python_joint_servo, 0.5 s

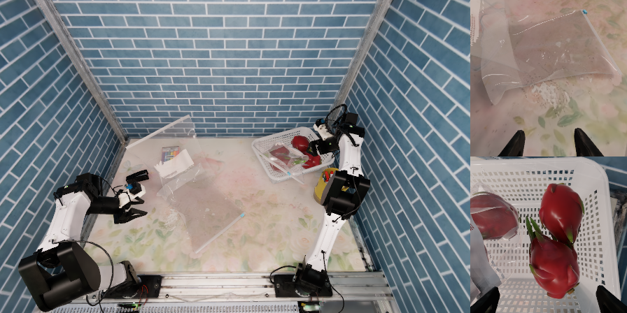R joints -22 129 128 -63 -23 -36, 520 -443 169, 52 22 -83, 35 -94 -3, 93. L joints 24 75 58 -74 44 88, 231 280 164, 28 -64 -72, -90 -43 2, 50. Camera -126 -62 889, 64 0 -77, -1 -100 0
right.servo_j([-0.392, 2.251, 2.237, -1.101, -0.402, -0.635])
right.gripper.move(0.093)
left.servo_j([0.417, 1.301, 1.009, -1.285, 0.769, 1.545])
left.gripper.move(0.050)

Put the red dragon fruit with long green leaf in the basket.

right.servo_j([-0.385, 2.176, 2.281, -1.076, -0.408, -0.601])
right.gripper.move(0.094)
